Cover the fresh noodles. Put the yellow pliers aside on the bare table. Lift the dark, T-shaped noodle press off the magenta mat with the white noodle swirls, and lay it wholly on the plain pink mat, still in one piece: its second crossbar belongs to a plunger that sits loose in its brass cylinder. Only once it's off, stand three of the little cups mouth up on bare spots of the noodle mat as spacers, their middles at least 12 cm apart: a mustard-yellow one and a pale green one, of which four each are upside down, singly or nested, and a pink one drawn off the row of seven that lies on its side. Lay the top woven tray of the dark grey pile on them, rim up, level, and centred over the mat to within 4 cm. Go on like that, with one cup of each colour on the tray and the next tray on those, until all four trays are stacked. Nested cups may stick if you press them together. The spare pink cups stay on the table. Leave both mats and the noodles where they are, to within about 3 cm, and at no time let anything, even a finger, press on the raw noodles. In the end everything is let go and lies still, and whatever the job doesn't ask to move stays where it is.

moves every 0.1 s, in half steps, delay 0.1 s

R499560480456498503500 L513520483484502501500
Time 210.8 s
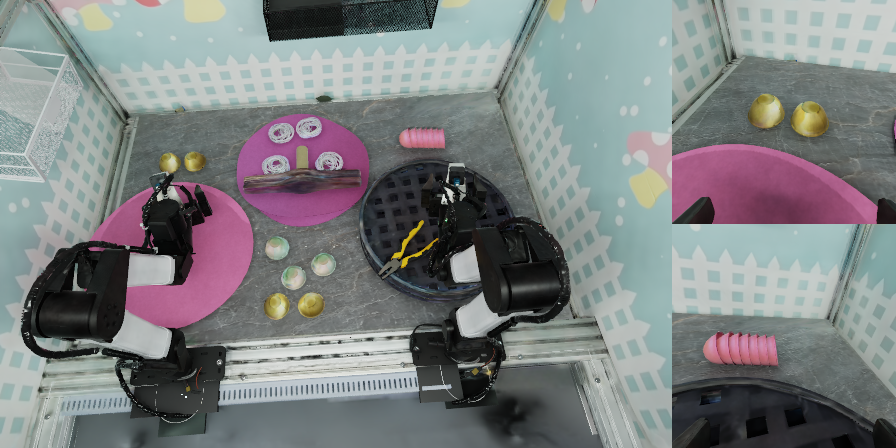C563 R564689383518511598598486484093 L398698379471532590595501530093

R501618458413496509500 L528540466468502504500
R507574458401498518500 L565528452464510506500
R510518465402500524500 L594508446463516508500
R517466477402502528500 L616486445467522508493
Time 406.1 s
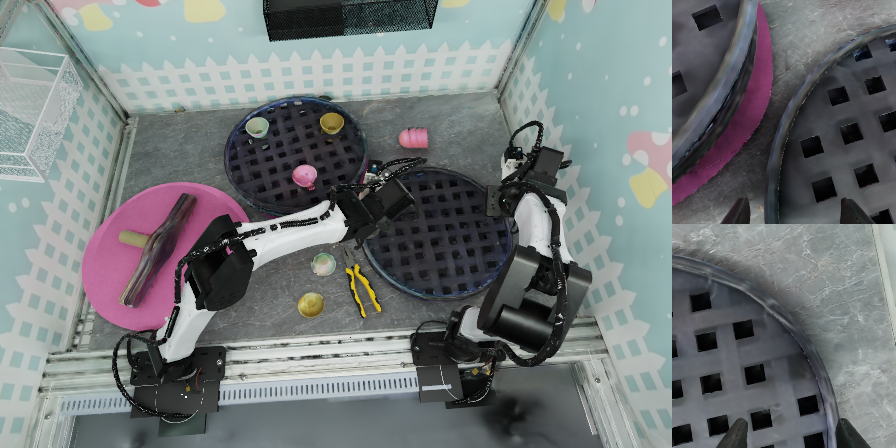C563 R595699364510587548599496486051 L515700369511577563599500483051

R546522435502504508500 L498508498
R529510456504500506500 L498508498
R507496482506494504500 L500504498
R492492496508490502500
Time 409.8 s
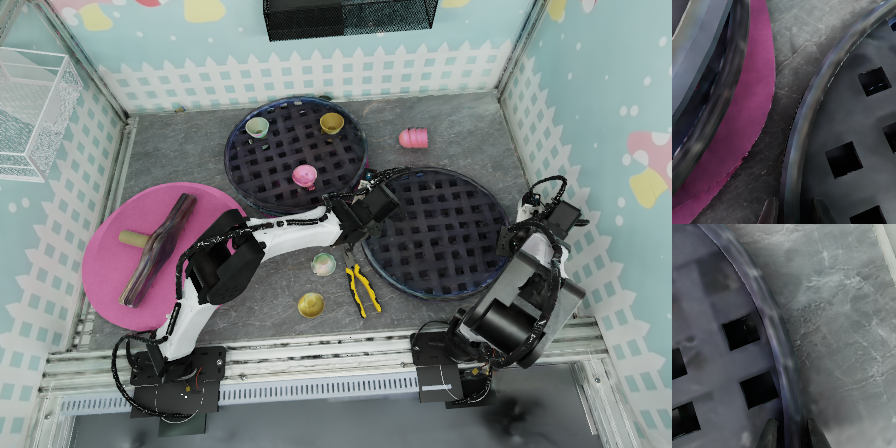C563 R600713351514587548597499474017 L513713373515578561597501476018

R491510491494500506492 L496502498498500502492
R490496493494500506492 L496488498498500502492
R492482494496500506490 L496476500
R496472498498500504490 L500466500
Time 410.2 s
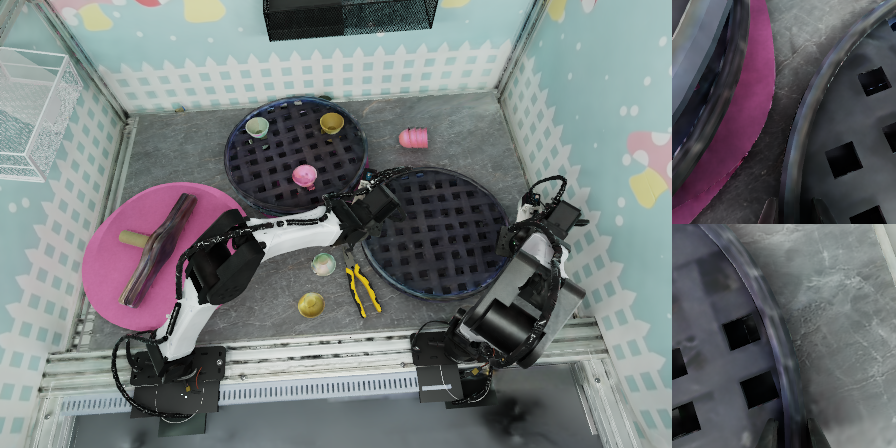C563 R600713351513587547597499474017 L513713373515578561597501476018

R498462502500500502490 L502454502500500500490
R500464504 L502458502
R500468506 L502464502
R498472506 L502466502
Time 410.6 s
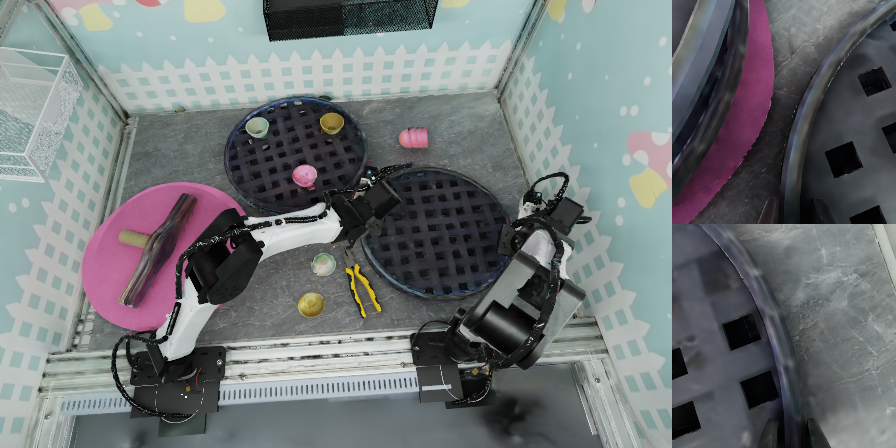C563 R600712350513588545596499474017 L513712373515579559597501475018

R498474508 L500466502506498498490
R500474508506498500490 L502466504506498498490
R499474510508498500490 L500466506506498498490
R497476510508498500490 L500466506506498498490
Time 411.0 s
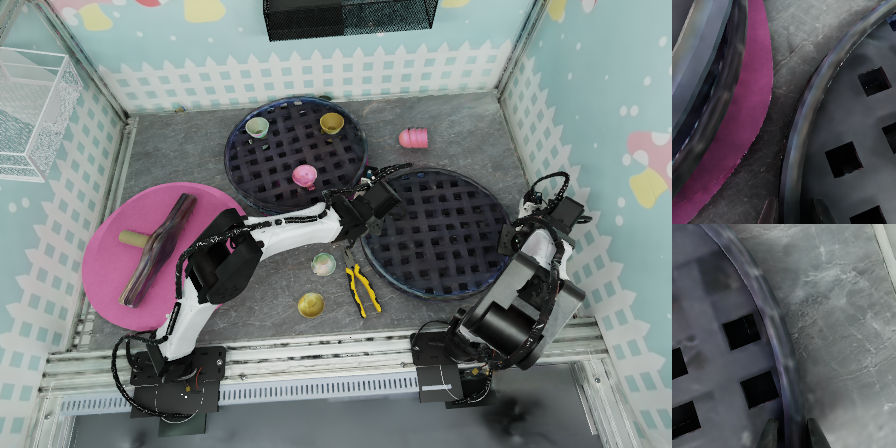C563 R600711350513589544596499473017 L513711373515579559597500475018

R496482508506498500490 L498470504506498500490
R496490508 L496476504
R498496508 L496482504
R498498506 L496488504
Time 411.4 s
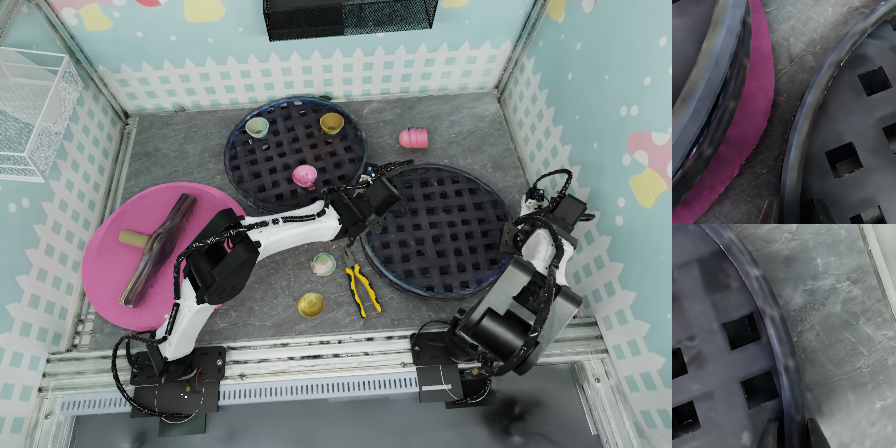C563 R600709351513588546597499474017 L513708373515578560597501475018

R500500504 L500492504
L500496504
L502496502
hold
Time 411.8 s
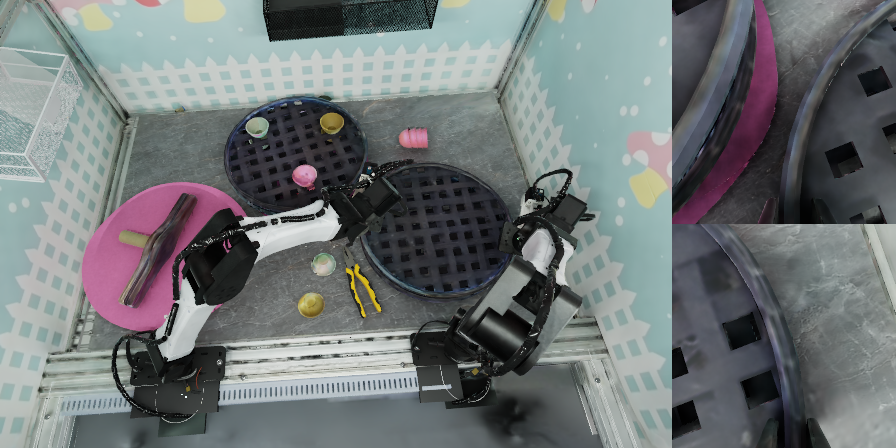C563 R600708351512587547597500474017 L512708373514578561597502476018

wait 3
R491490487494500506490 L490488493496500504490
R480478473485500511490 L481476487491500509490
R482438473487502511490 L479436485491500511490
R484404475489502509490 L481408485491500509490
R497380486494510504490 L494382494498502502490
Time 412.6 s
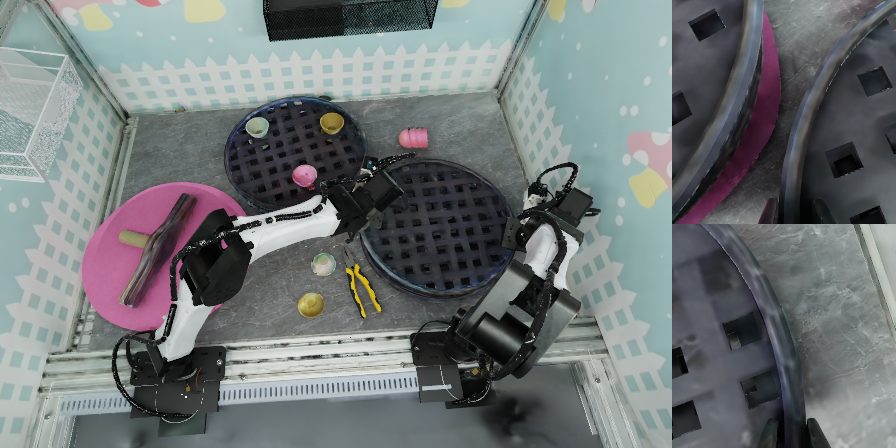C563 R599699351511588546597501475017 L512698373513578561597503476018

R506372494498518500490 L506370502500506496490
R475404514498518500490 L475402518500506496490
R444440533496518500490 L442434530496504496490
R415484543492516503490 L414480533492504498490
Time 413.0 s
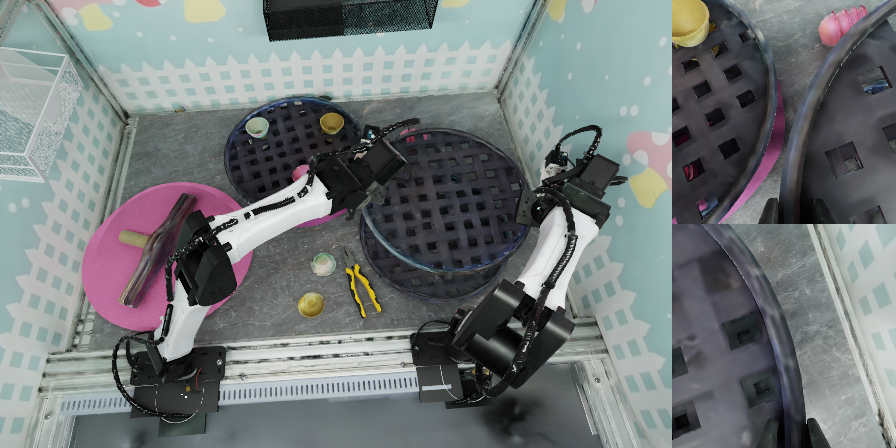C563 R595679358513584552597500476017 L508677379513574565597502477018

R407504544490514503490 L406504536490506497490
R411510547490514501490 L409518538490506495490
R412508557492512500490 L413522547492506494490
R414504563494512498490 L415520553495506492490
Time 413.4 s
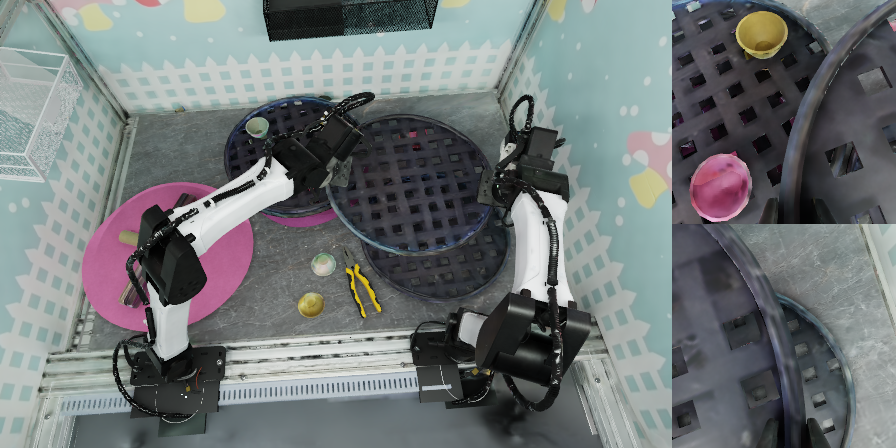C563 R576679368509586549598501479017 L488676385509577563598504481018

R414500567496510496490 L414516557497506492490
R414500569496510496490 L414512559498506492490
R412500569498508496490 L414512559498506492490
R412502569498508496490 L412514559498506494490
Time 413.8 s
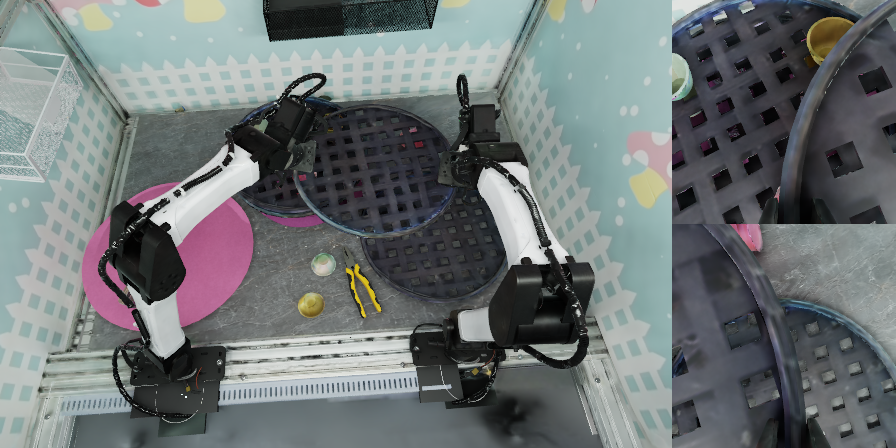C563 R558679379508587548598501483017 L469677395508578562599503484018

R412502567498506494490 L412514557498506494490
R412502567496506494490 L412514557498506492490
R412502565497504492490 L410514555498506492490
R412502563495504492490 L410516557498506492490
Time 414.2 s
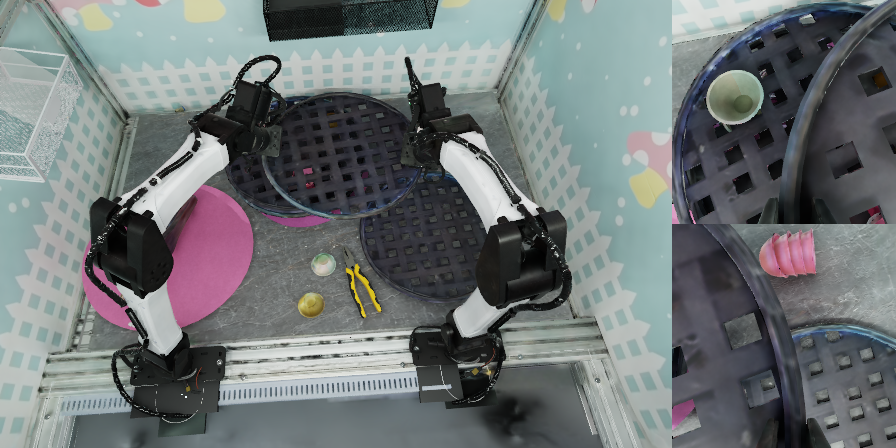C563 R539679392506588548599501486017 L450677404506578562599503487018

R416504561495504492490 L412516557498506492490
R414502569498504494490 L416512567502504492490
R411500577504504494490 L419510579507504490490
R434516564504506494490 L442530569505506490490
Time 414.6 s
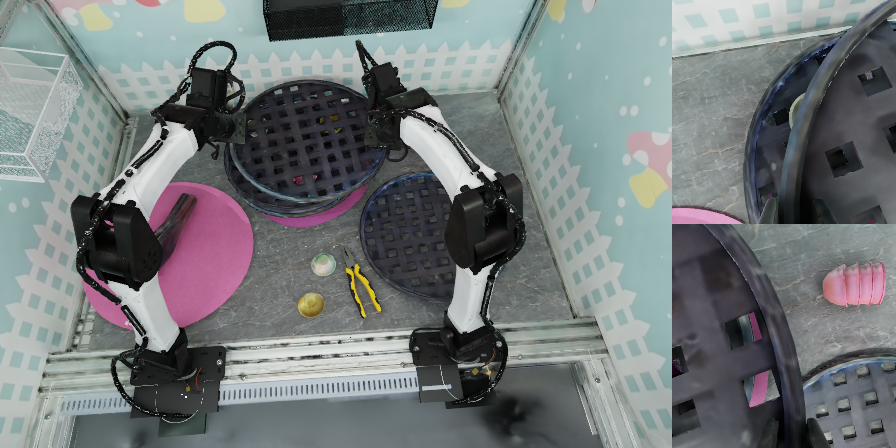C563 R520677404503587549600502491017 L430675412502577563600504492018

R453532549502508494490 L460548556501506490490
R487544521498508494490 L494562536499508490490
R507544510498510492490 L512564525499508488490
R516538505500510492490 L521560517499508488490
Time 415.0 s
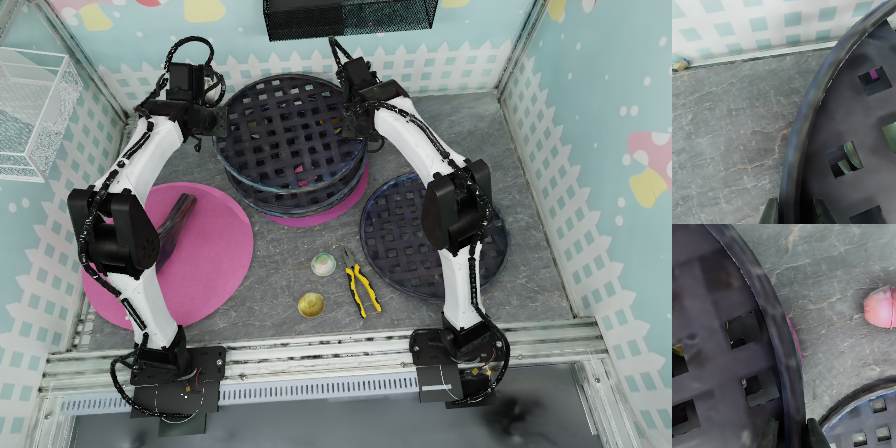C563 R513682410502587549600502492017 L423678417501577564600505492018

R516540503498508492490 L519558515499506488490
R516536501498508492490 L519554513499506490490
R518532501498508492490 L519550513499506490490
R518528501498508492514 L519546513499506490514
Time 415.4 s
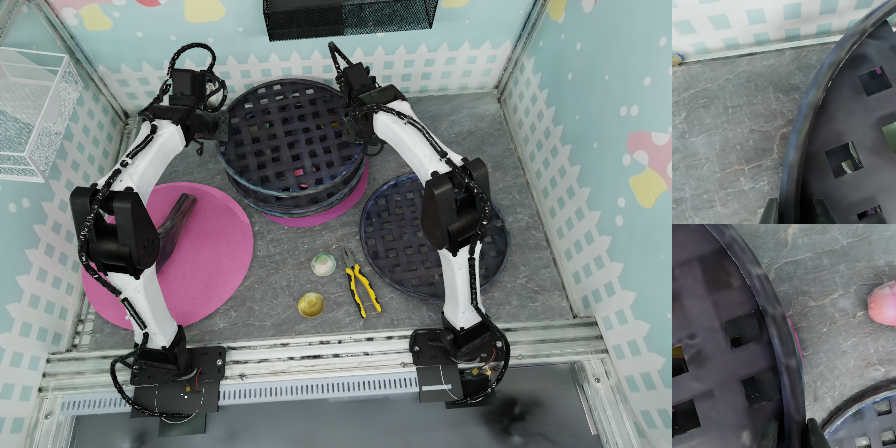C563 R513685409502588548600502492017 L423682417502578563600504492018

R518522501500508492500 L521540513499506490500
R518518501501508490512 L519538513499506490512
R520520499499506488500 L520544507495506490500
R522522493495506486513 L518550499489506491513
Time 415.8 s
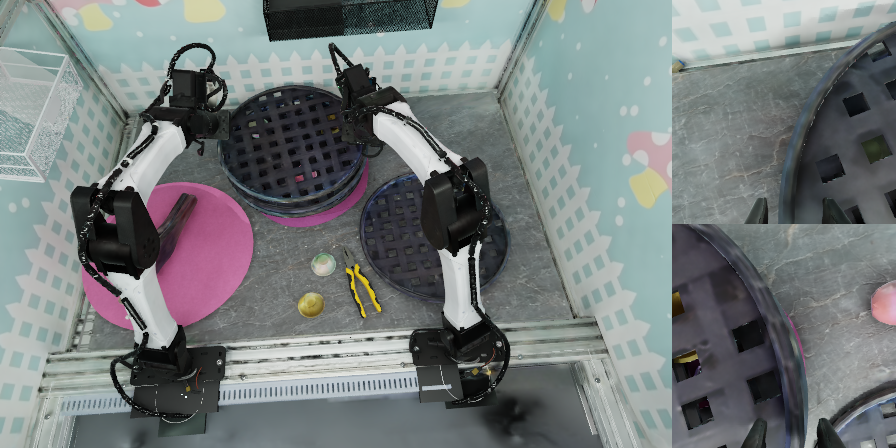C563 R512685410502587549599504490030 L423681418502576565600504492030

R527524490493504486513 L518556493485506491513
R529512484491504483507 L515542487482506493507
R531500480487504483500 L515522483482506493500
R527472488491504485500 L515486491489506491500
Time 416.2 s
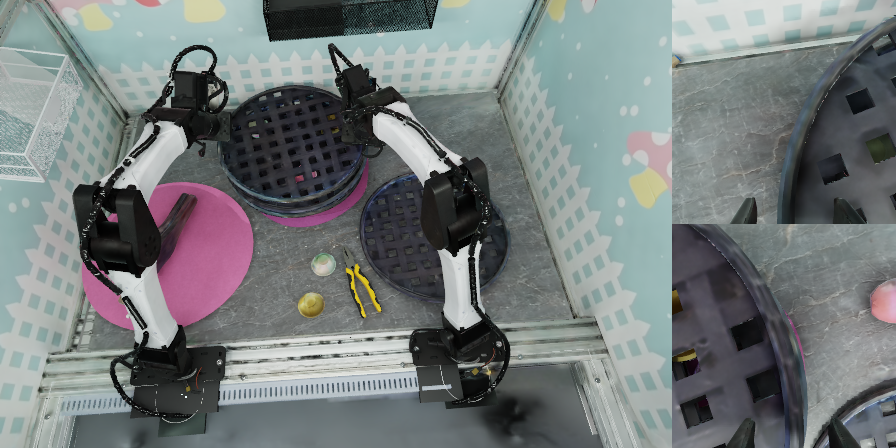C563 R512685409502588548599503490043 L423683418502577563600504492043

R520444499499504488500 L516458501495506492500
R518452505501504490500 L516456507498506492500
R520474503497504488500 L516472505497506492500
R522506497493504486500 L514504499490506493500
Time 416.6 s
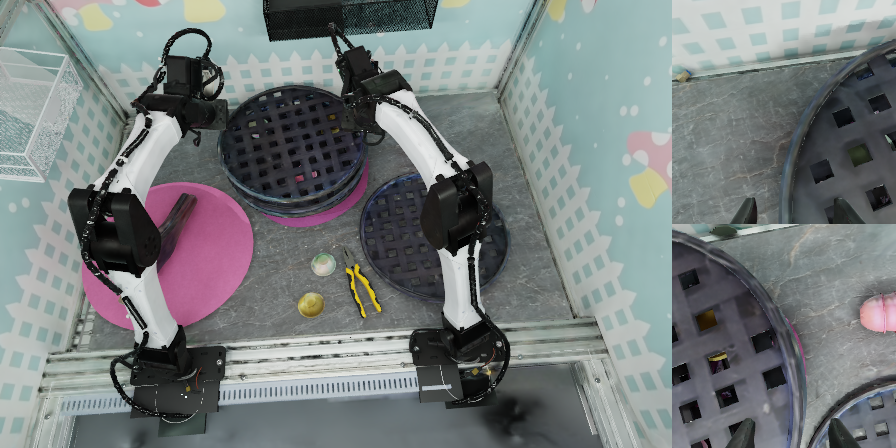C563 R512672410500585552599506490043 L424671419502575566600504492043

R522526495491504483500 L514524495488506493500
R524532495489504483500 L514534497488506493500
R522530497491504485500 L514536497488506493500
R522528499493504486500 L514536499488506493500
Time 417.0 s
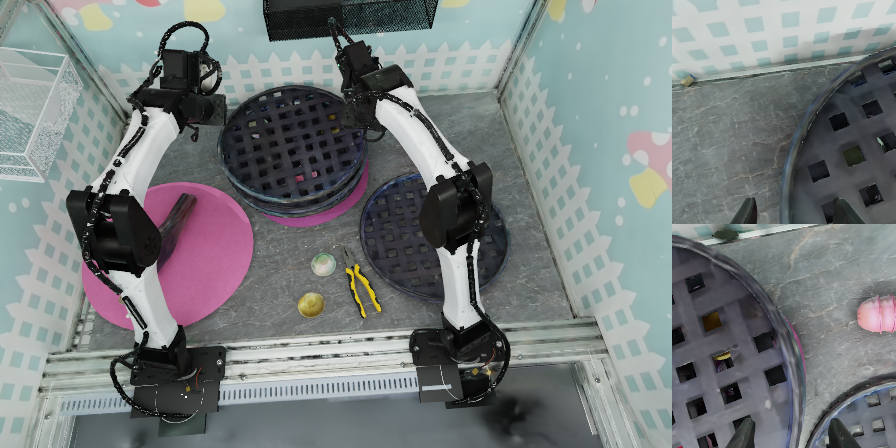C563 R512672410501586550599505490043 L423670419502575566600504492043

R522524499495504486500 L514534499490506493500
R518520499495504488500 L512528501492504494500
R514516499497502492500 L508512500496504496500
R510510501496502494500 L504502498
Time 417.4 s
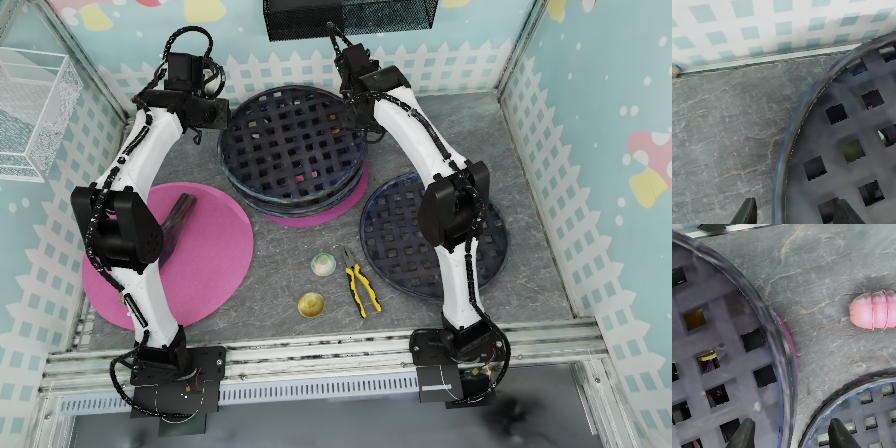C563 R514675410506587548599500488043 L425675419506578562599501490043

R506500500
hold
R500496502 L498496502
R498494502 L496496502
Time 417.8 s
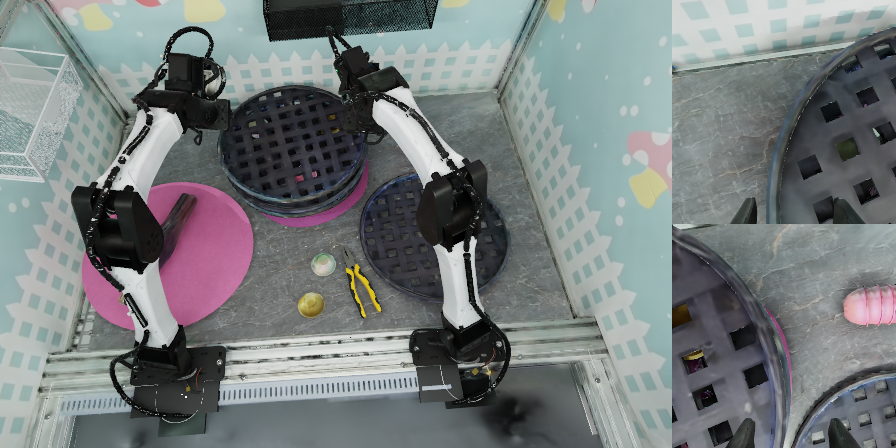C563 R515676409508588547599498488043 L426675419507578562599500489043

R498494502 L496496502
R498498502 L496496502
L498498502
L498498500
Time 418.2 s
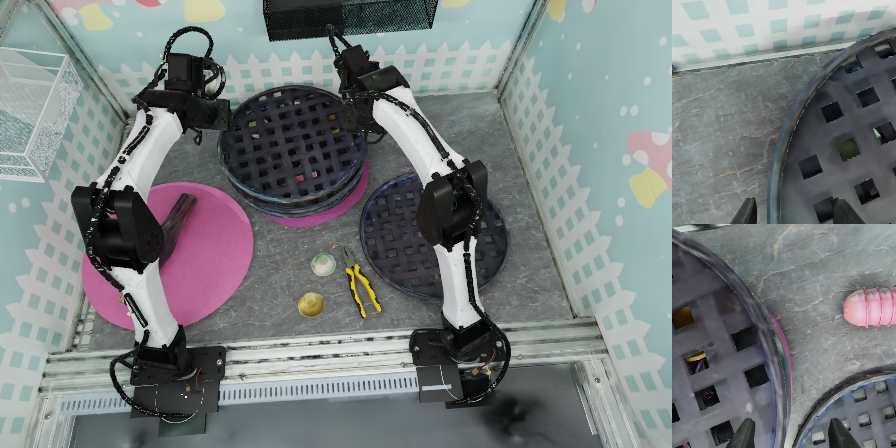C563 R515675410508587548599498488043 L425675419507578562599500489043

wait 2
R495502478494478494500
R495502458489460487500
R493496421481438481509
R491476393481424481509
R480458369483410481513
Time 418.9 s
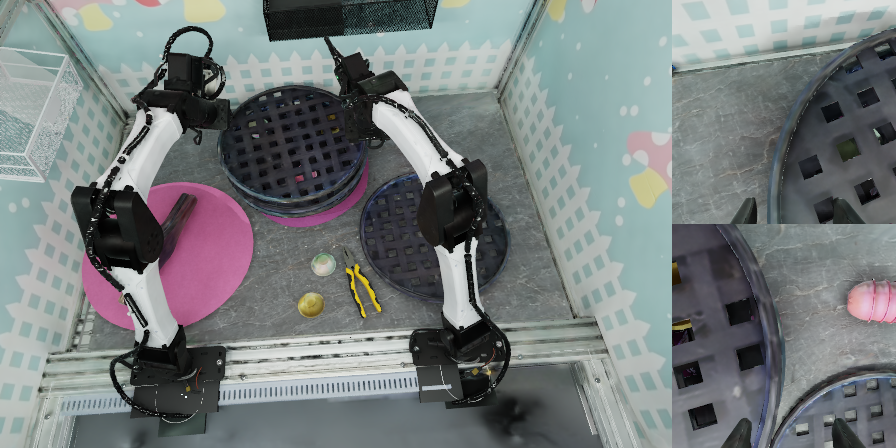C563 R515679402507591540599488510051 L425675419507578562599500489043

R473456358485404483508
R461484351483400483512
R455518347479400481508
R448546342475400480511
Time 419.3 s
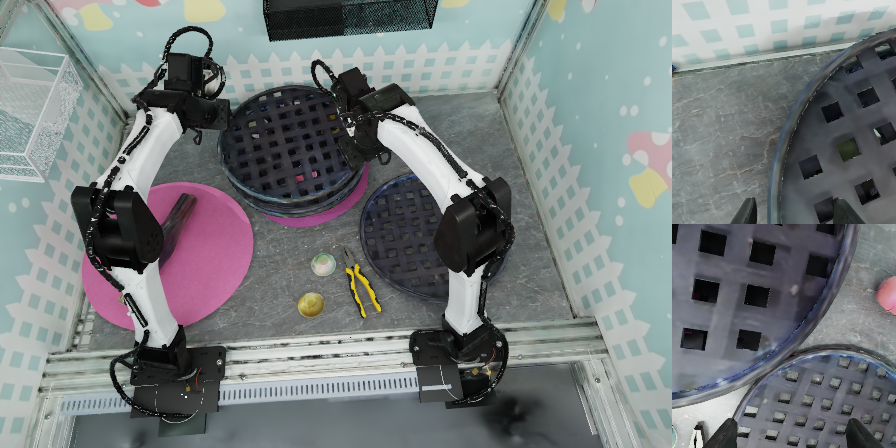C563 R510676381500594534582481554067 L425675419507578562599500489043

R443554344477400483507
R439558354479398485509
R434560364481396489506
R431570384481398491505
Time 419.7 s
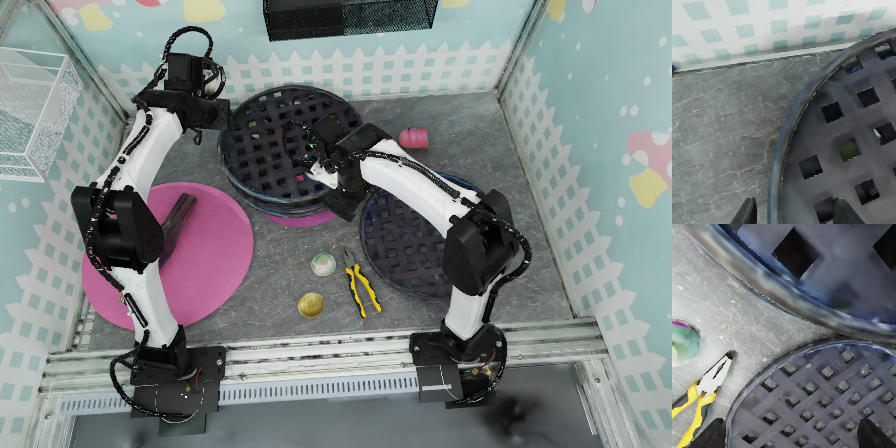C563 R501688358499598519542483589079 L425675419507578562599500489043

R432580398478402493500
R439584418476414493500
R448590431477426491500
R463574446479444491500
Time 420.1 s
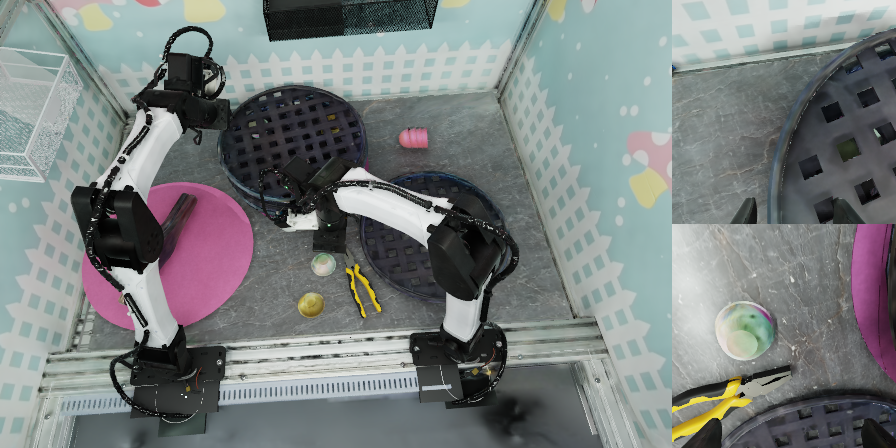C563 R492698347499599510502490599080 L425675419507578562599500489043

R475554452482460495500
R488528467488476499500
R493512476490486501500
R499508478492492502500
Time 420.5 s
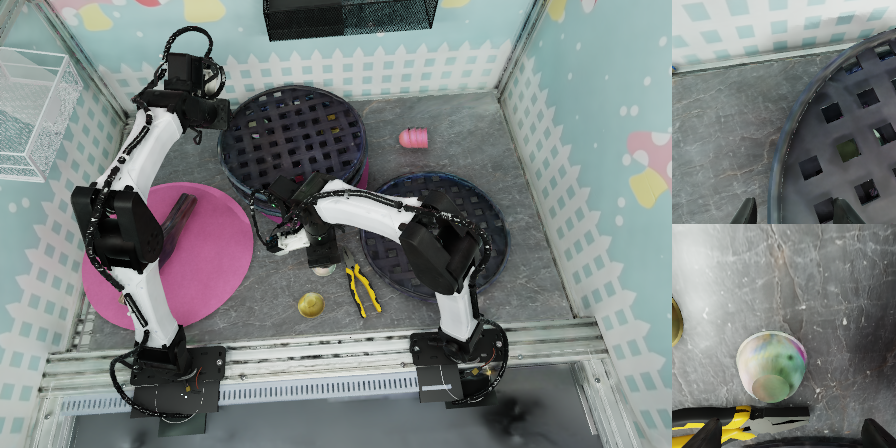C563 R487706343501600505482495598080 L425675419507578562599500489043

R503508478490494499500
R503508478490496499500
R503508476490496499500
R503506480492498500500
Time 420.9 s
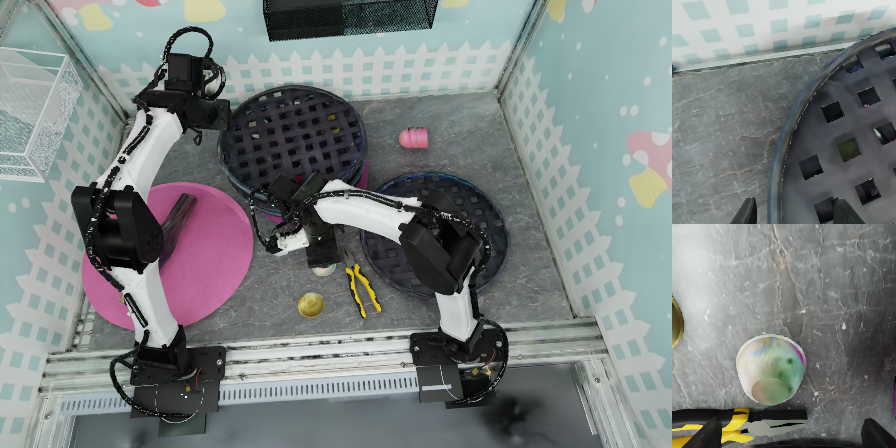C563 R487706342500600504481496598080 L425675419507578562599500489043

R505506484494498500500
R505502490
R504500494
R502498498
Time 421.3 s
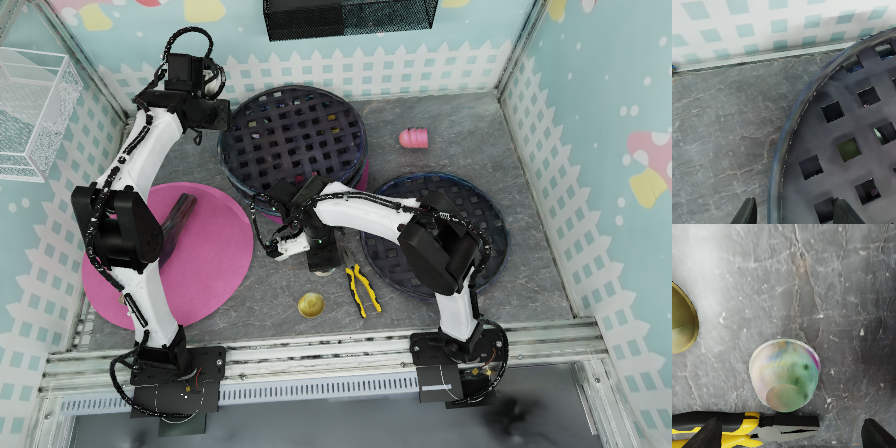C563 R487707340500600501480499598080 L425675419507578562599500489043

R502496500
R500496500
R500496502
R500496502
R500496500
R500496502
R500496500
R500496502
R500496500
R500496500
R500496502
R500496502
R500496502
R500496502
R494512504504500502500 L514480497505494478500
R486530507506498506500 L529462492513488457500
R490552503504498504500 L540442462514484433510
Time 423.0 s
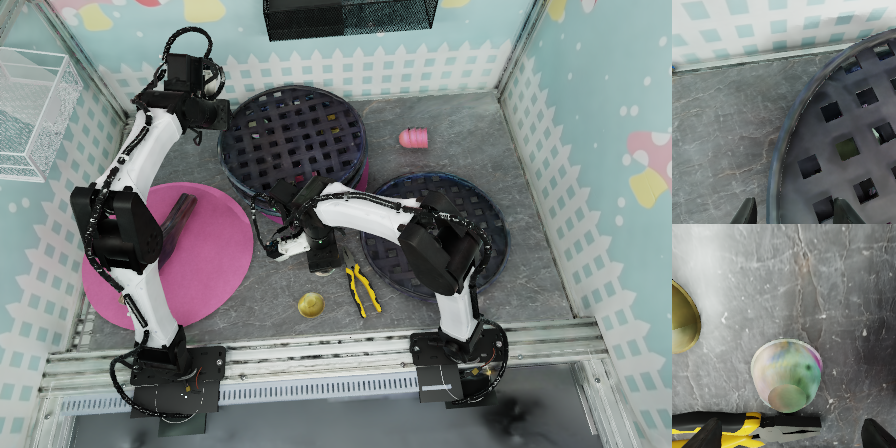C563 R487708340500600501480499598080 L426674417510577563599494491043

R496564502502498502500 L548424439515484417510
R496560504 L549426415510488404514
R496556504500500500500 L550434405506492396509
R494548506 L550452401501496390513
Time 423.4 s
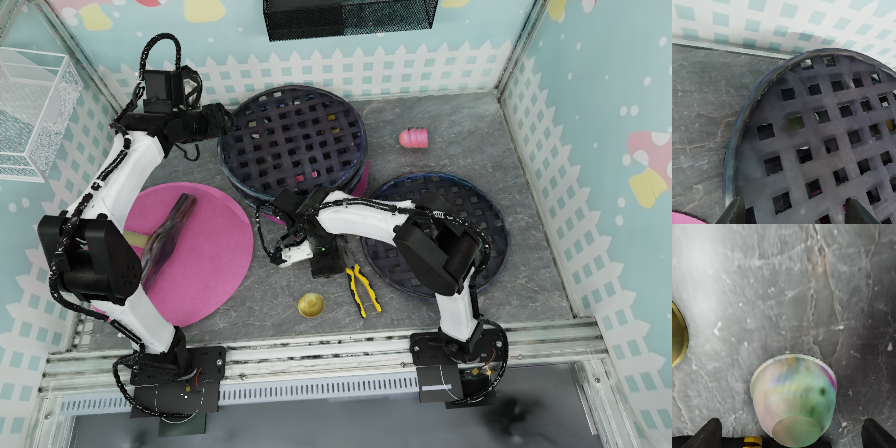C563 R488714339499600502479498598080 L431665402533565569590456498060

R496546504498500496500 L550462401497500388509
R498538502 L550462399497502388514
R500532502 L548452397499502388509
R500528500 L549444391501506388513
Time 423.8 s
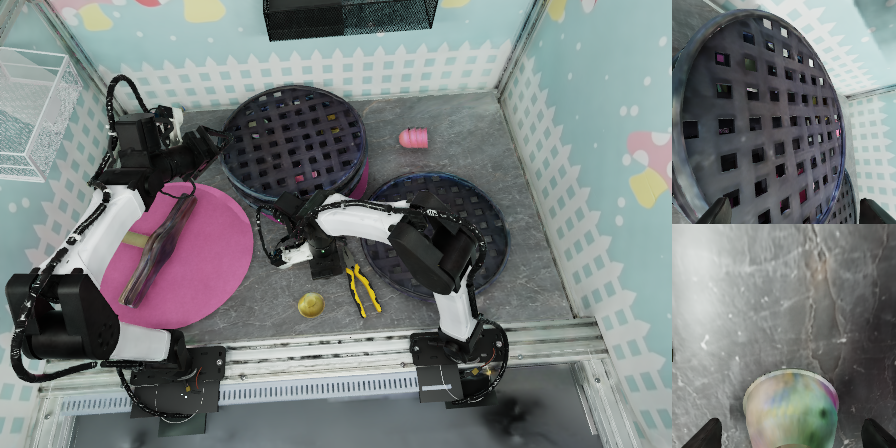C563 R488717340499600502479498598080 L435665383558543569555417505077

R500526500 L547436387505510390509
R502526500 L544462378500516400511
R502526500 L542488372498520408506
R502524500498500496489 L540526398486520429500
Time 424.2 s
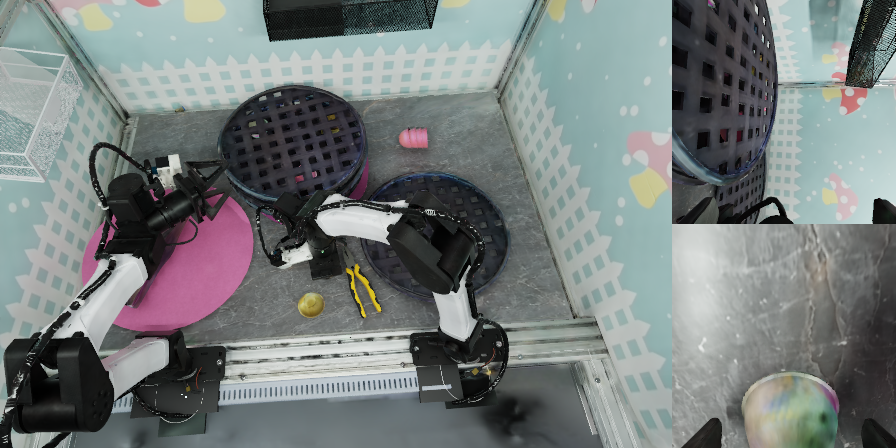C563 R488718340499600502479498598080 L440665364571515569514401506089

R502516500498500498489 L541550424477518446500
R500506500500500500481 L549520459484518467500
R498502500500500500487 L557496477493518480500
R500502500500500500481 L540478494503512490500
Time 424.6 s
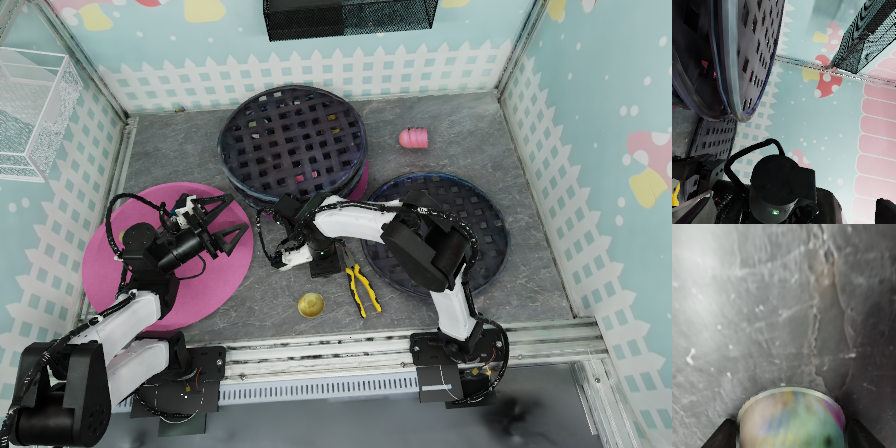C563 R488720340500600501479499598059 L448673351580502560489402518091

R500500498500500500486 L520484503502504494500
R508500495498500496488 L503492510
R515500489495500492488 L501496512
R521480485493500490488 L501498510
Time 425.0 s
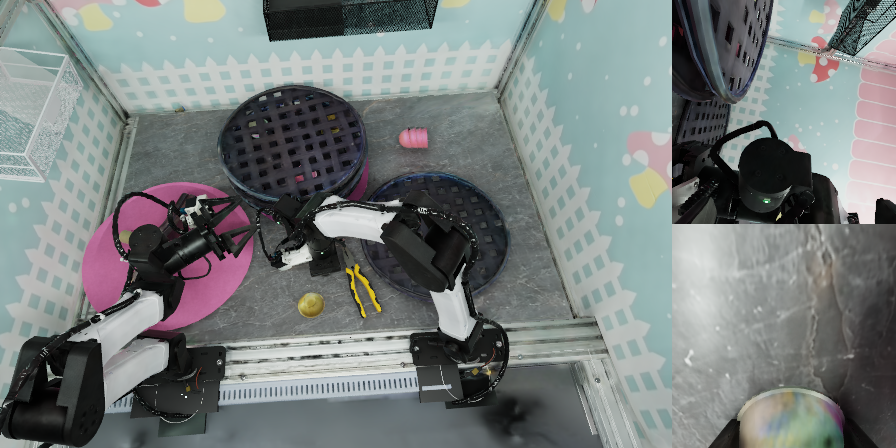C563 R488720340500600502479499598058 L451672350581500558488402516091

R529458482491500487490 L501500510
R484418497498500508490 L502498508
R433382518506500532490 L502494506
R407362516510502569490 L502492504
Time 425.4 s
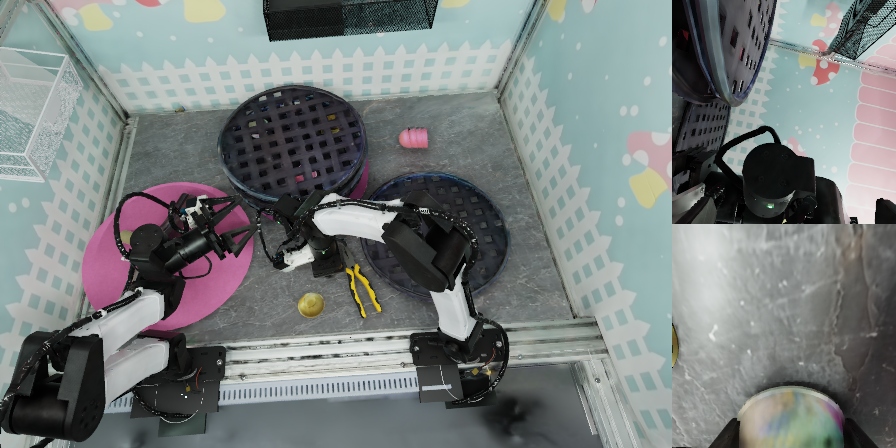C563 R489716339503600499479502598058 L450673351581500559487402518091

R406354502510502595490 L500492504
R416362499507504611490 L500496502
R411368513507504619490
R392356555510506627490
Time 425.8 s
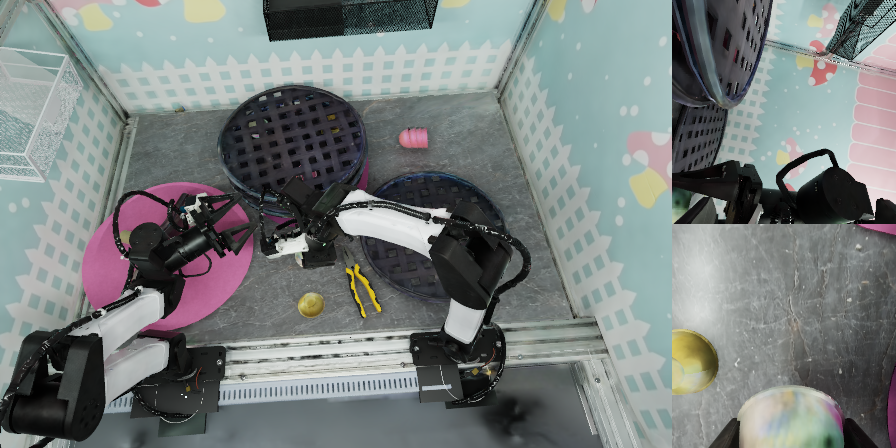C563 R478699338460591503483489598058 L450671351581500559487402517091

R377332581514506633490
R382318589518506633490
R399312584520504631490
R426344566517502615490
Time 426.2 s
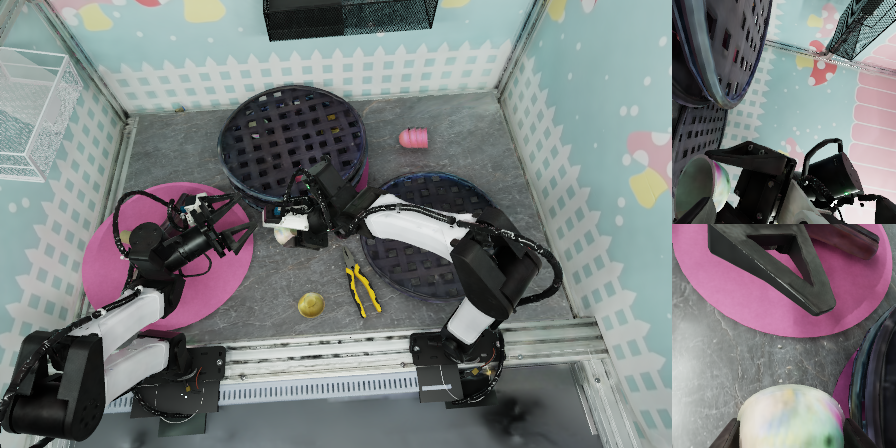C563 R465687350419558511500481598057 L450671351581499559487402517091

R445374553514500599490
R460414536510498573490
R470440526507498553490
R481436517508498539490
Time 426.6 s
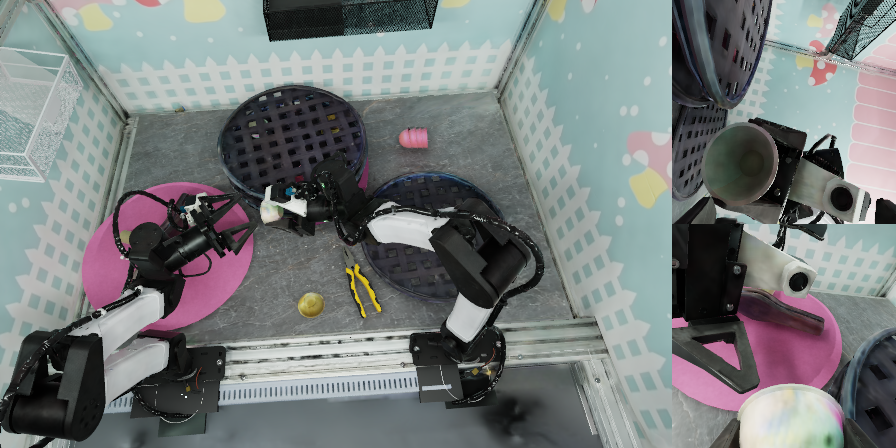C563 R458681356405528513508482598057 L450671351581499559487402517091

R489436513510500529490
R497442510509500523490
R500454508507500516490
R502460508507500514490
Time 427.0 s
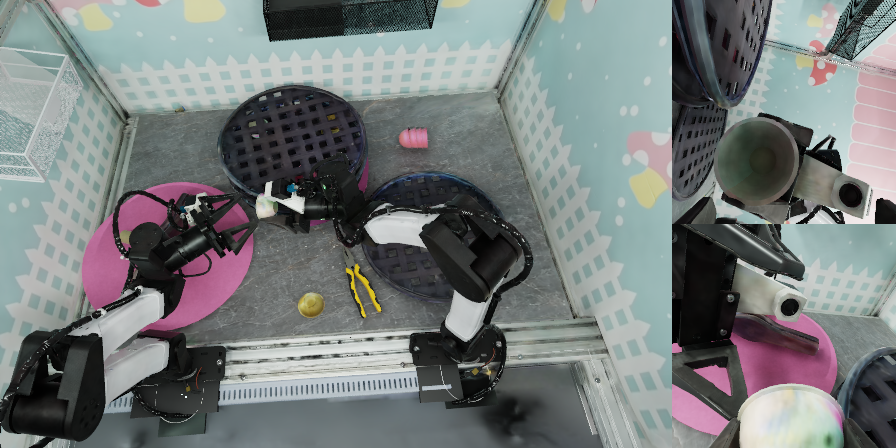C563 R456678356403521513509482598057 L450671351581499559487402517091

R502464508505500512490
R502470506505500510490
R502478502504500506490
R500484500
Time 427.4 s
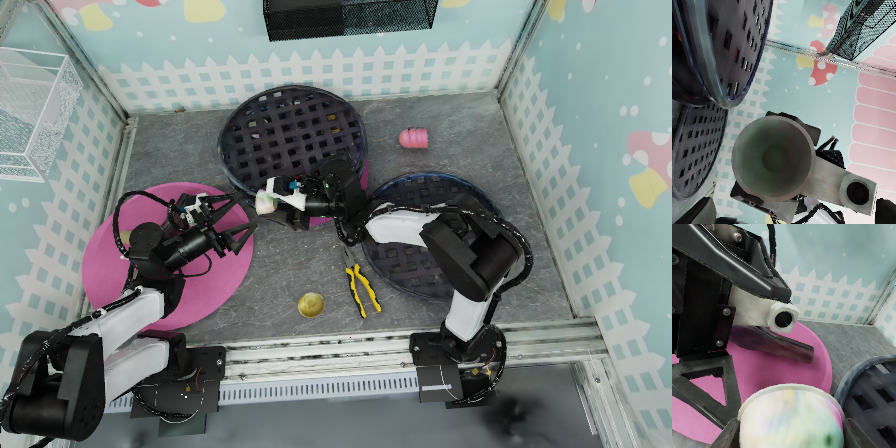C563 R456675357402517513510481598057 L450672351581500559487402517091

R500488500
R500490500
R502490500
R502490500
R502490500
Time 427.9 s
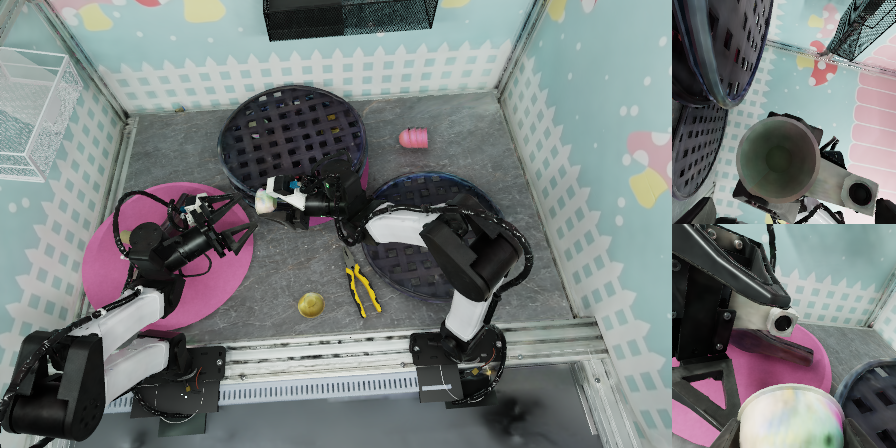C563 R456674357402516513510480598057 L450672351581500559487402517091

R500494500
hold
hold
hold
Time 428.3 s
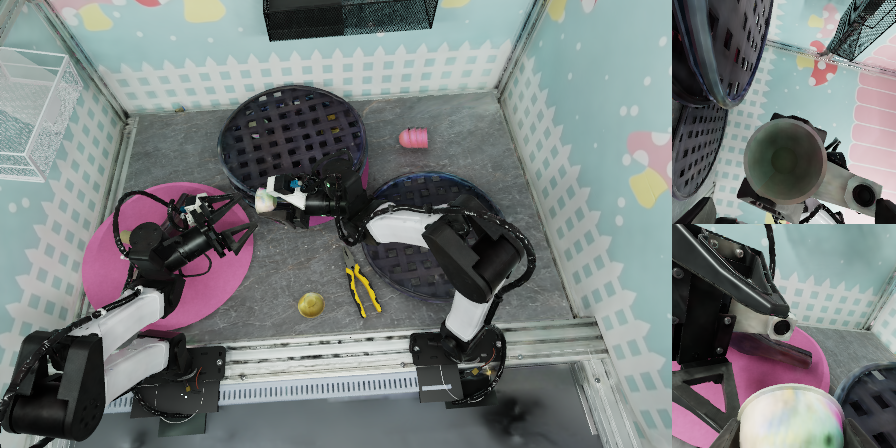C563 R456673357402515513510480597057 L450672351581500559487402517091

L512496507504496500500
L521492513508492502500
L539498524506496502500
L544504539504498504500
L529508546502498502500
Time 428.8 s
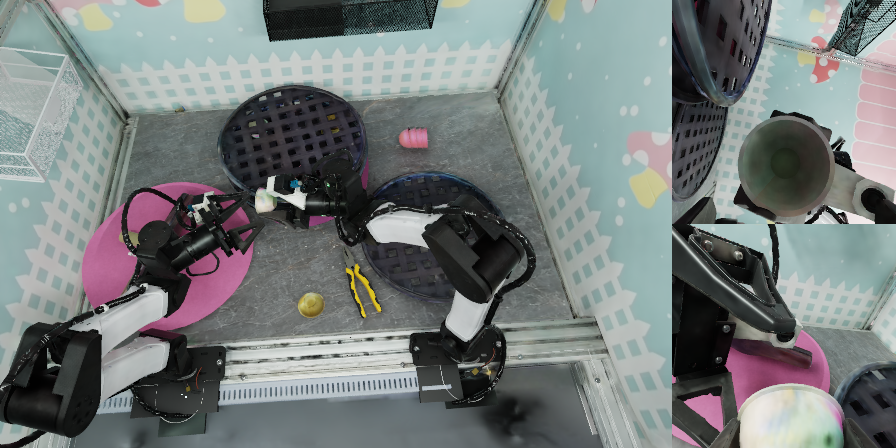C563 R456673357402516513510480597057 L457672353582501558489402518091

L515506543502496502500
L502498526506494500500
L499494514506496500500
L498494506506496500500
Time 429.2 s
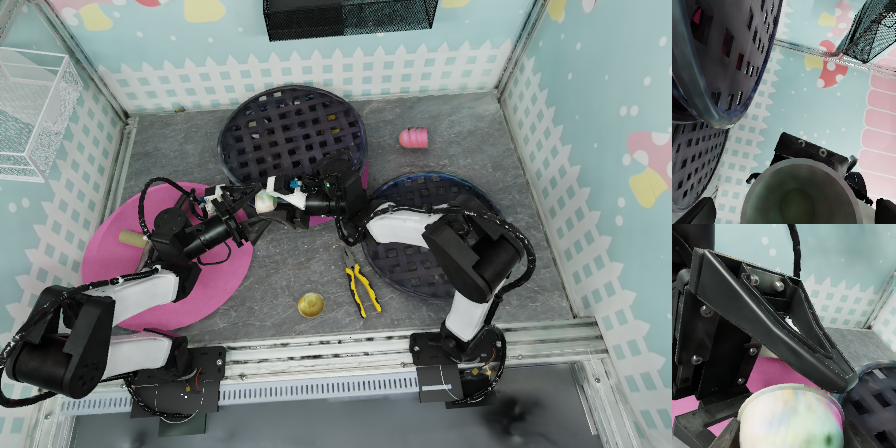C563 R456673357402516513510480598057 L459674358581503558489402519091

L498496504
L500496504504498500487
L498496504504498500487
L498496504504498500478
